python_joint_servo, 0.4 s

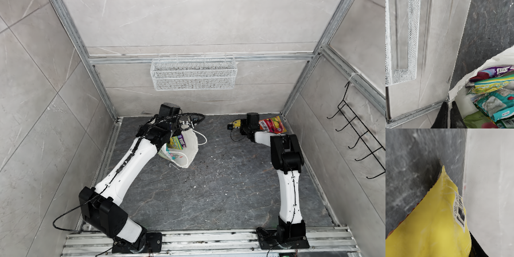R joints 5 137 91 12 4 -87, 633 -263 46, 83 -1 -56, 56 0 83, 40. L joints -27 88 89 -37 -18 62, 420 146 324, 82 -8 -57, -58 -22 -79, 3. Camera -112 70 903, 64 -1 -77, -2 -100 -1
right.servo_j([0.085, 2.391, 1.597, 0.208, 0.073, -1.523])
right.gripper.move(0.040)
left.servo_j([-0.478, 1.532, 1.548, -0.650, -0.308, 1.077])
left.gripper.move(0.003)

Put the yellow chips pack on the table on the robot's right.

right.servo_j([0.084, 2.392, 1.599, 0.199, 0.065, -1.527])
right.gripper.move(0.062)
left.gripper.move(0.000)
